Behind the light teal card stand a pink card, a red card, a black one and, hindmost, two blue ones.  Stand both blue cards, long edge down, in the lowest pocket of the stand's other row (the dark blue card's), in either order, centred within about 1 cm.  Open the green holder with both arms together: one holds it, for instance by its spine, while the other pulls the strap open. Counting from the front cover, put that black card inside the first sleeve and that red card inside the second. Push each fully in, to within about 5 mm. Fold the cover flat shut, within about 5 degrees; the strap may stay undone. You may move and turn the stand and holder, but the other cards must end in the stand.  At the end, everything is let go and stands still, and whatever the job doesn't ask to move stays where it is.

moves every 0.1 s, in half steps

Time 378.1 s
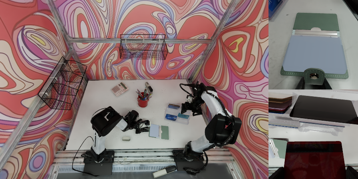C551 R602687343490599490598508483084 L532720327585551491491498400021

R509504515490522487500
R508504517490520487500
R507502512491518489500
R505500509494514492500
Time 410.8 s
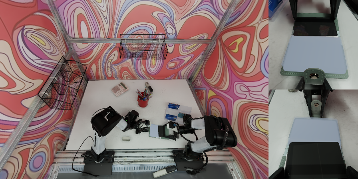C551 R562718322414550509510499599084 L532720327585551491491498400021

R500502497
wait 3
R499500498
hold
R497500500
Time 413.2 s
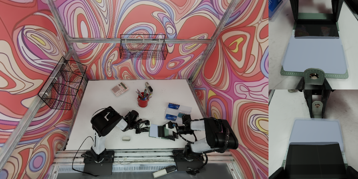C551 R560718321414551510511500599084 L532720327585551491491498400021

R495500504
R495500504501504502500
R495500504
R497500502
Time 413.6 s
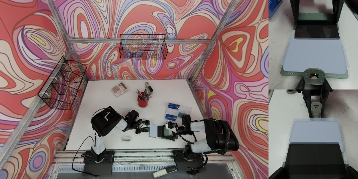C551 R560718321414550511513501599084 L532720327585551491490498400021

R498500504
hold
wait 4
R502500503
R505500504503498500500
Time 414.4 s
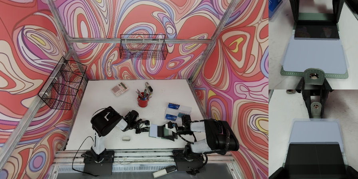C551 R560718321414550511513501599084 L532720327585551491490498400021

R507500502501496502500
R507500502
R508498501502494499500
R511498501502494499500
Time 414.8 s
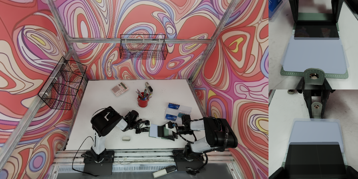C551 R560718321414549510511500599084 L532720327585551491490499400021

R514498502
R513498500499496498500
R512498499
R511498494496496498500
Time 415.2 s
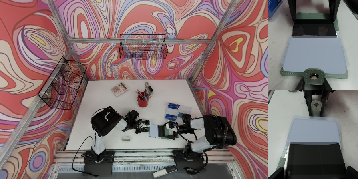C551 R561718322414550509509497600084 L532720327585551491490498400021

R509498495494496499500
R509496495494498499500
R508496494492498499500
R507496492492500499500
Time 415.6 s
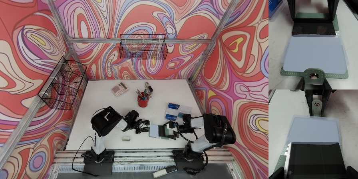C551 R562718322414550508506496600084 L532720327585551491491498400021

R505496494490500500500
R504498492490502500500
R502498493490502500500
R499498493493502501500
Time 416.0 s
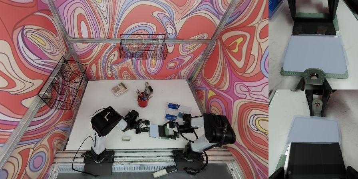C551 R562718322414550507506497600084 L532720327585551491491498400021

R499498496493500501500
R498498497
hold
hold
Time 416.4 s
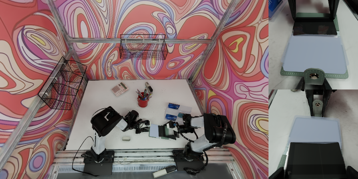C551 R562718322414550506506498600084 L532720327585551491491498400021

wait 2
R499500498498502501500
R497500500
R496502498498504504500
R496502498501506504500
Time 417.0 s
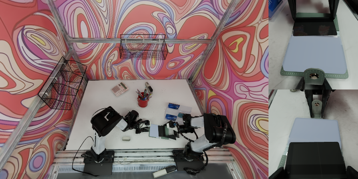C551 R562718322414550507508500600084 L532720327585551491491498400021

R495502496501506504500
R493500498502506506500
R494496502505504506500
R494494505506504508500
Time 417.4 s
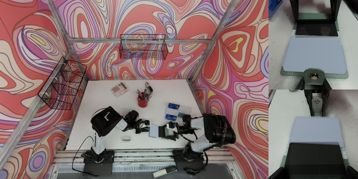C551 R562719321414550508510502599084 L532720327585551491491498400021

R492494503506504508500
R491494502506504508500
R491494502506504508500
R491494502505502506500
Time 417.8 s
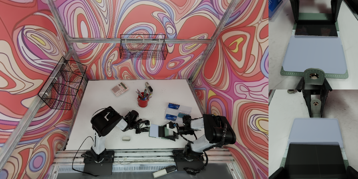C551 R561719321413548510512501599084 L532720327585551491491498400021

R492494503506502505500
R491494502505500504500
R491494502505500504500
R491496502505500504500
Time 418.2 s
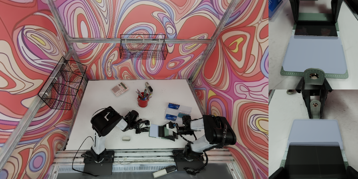C551 R561719321413548511513501599084 L532720327585551491491498400021

R491496502504502505500
R491494502504502505500
R491494502505500504500
R490494503505500504500
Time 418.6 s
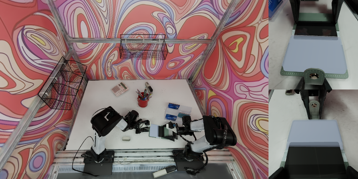C551 R560719321413547512515502599084 L532720327585551491491498400021

R490496503505500504500
R488496501505498504500
R490496500505498504500
R490496500505496504500
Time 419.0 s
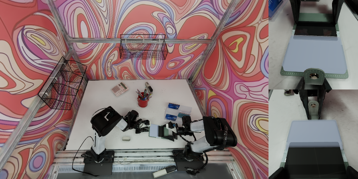C551 R560719321413547513516502599084 L531720327585551491491498400021

R490496500505496504500
R490496500505496504500
R492496499505496504500
R492496499505496504500
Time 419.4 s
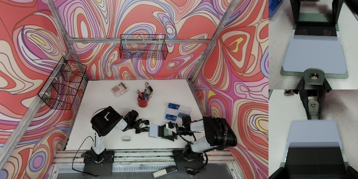C551 R560719322413547513516502599084 L531720327585551491491498400021

R492496499505496504500
R492496499505496504500
R494496499505496504500
R497498500504498502500
R500498500
R502500499
R504498499506498501500
R506498498506496501500
R509498498
R510500500
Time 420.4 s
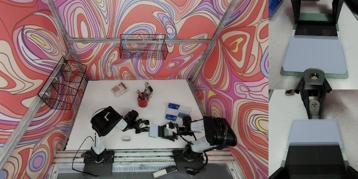C551 R561719321413547513516501599084 L531720327585551491491498400021

R510500500
R509500498
R509500498
R509500498
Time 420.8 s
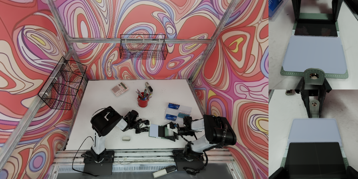C551 R562719321412546513515501599084 L531720327585551491491498400021

R512500499
R512500499
R509500498500496497500
R508498497500492497500
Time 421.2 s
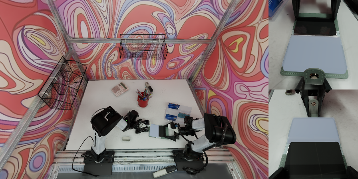C551 R563718321412546513515500599084 L531720327585551491491498400021

R506500498501490494500
R508500497501488494500
R507502492498488494500
R507502489498488494500
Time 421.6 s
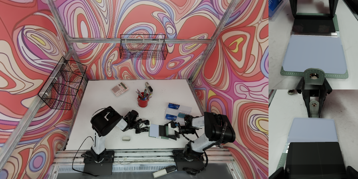C551 R564717322412547510511499599084 L531720327585551491491498400021

R507504489498488494500
R508502491498488494500
R507504492496490495500
R505504491498494497500
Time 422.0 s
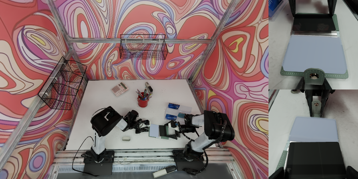C551 R564717322412548506506498600084 L531720327585551491491498400021

R504506489498496497500
R504506489
R504506489
R504504492
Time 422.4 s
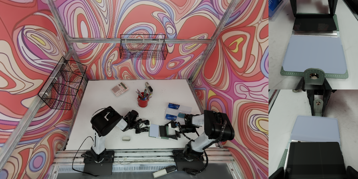C551 R565717322413549505505499600084 L531720327585551491491498400021

R501504494
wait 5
R496500501
R496500501
R494500502
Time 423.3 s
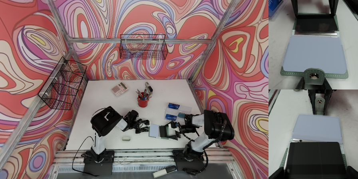C551 R565718321413549505505500600084 L531720327585551491491498400021

R492500503
R492500503
R492498503
R492498503
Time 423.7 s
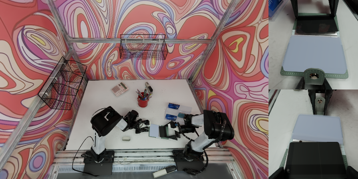C551 R564718321413550504505501600084 L531720327585551491491498400021

R491496505
R491496505
R491494507
R492494506
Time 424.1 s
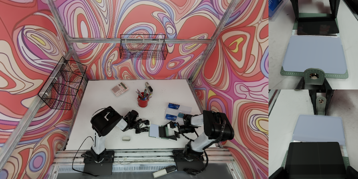C551 R563718321413550503504502600084 L531720327585551491491498400021

R492494509
R492494509
R491492507
R491492507
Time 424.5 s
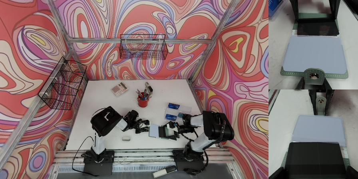C551 R563719321414550503504502600084 L531720327585551491491498400021

R492492509505502504500
R493492508
R495492506505502504500
R495492506
